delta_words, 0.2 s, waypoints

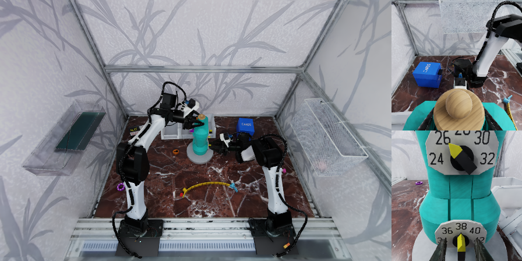R 101 802 539, -100 0 4, 4 1 100, 29. L 33 586 543, 97 24 -1, -1 0 -100, 38. Camera 887, 1 77 63, 100 -1 0

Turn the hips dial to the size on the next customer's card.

R down 3 away 1 tipaway 0 open 1 L near 1 tipaway 0 close 4
